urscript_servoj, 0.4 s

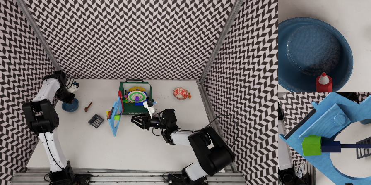R joints 26 88 27 62 -55 42, 259 -24 203, 16 99 0, 74 -12 -66, 35. L joints 13 125 112 -70 -3 35, 443 414 100, 11 9 -99, -38 -92 -13, 12. Camera -109 -52 870, 64 0 -77, 0 -100 0
servoj([0.4529, 1.5420, 0.4796, 1.0857, -0.9602, 0.7243]) # right
rq_move(159) # right
servoj([0.2214, 2.1792, 1.9631, -1.2147, -0.0584, 0.6189]) # left
rq_move(223) # left

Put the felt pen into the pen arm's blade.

rq_move(157) # right
servoj([0.1248, 1.8397, 1.5933, -0.9315, -0.1517, 0.6704]) # left
rq_move(255) # left
